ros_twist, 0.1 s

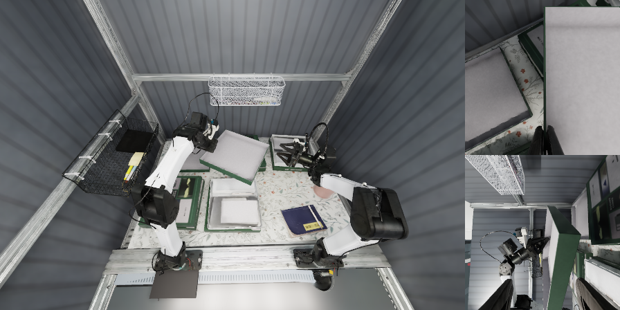R 417 -173 260, 48 88 0, 0 0 -100, 62. L 466 169 246, 52 -26 -81, -46 -89 -1, 2. Camera -46 68 798, 63 0 -78, -1 -100 -1

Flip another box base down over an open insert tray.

right_twist: {linear: {x: 0.002, y: 0.001, z: -0.006}, angular: {x: 0.00, y: 0.00, z: 0.00}}
right_gripper: {position: 0.062}
left_twist: {linear: {x: 0.000, y: -0.002, z: -0.003}, angular: {x: 0.01, y: -0.01, z: -0.02}}
left_gripper: {position: 0.000}
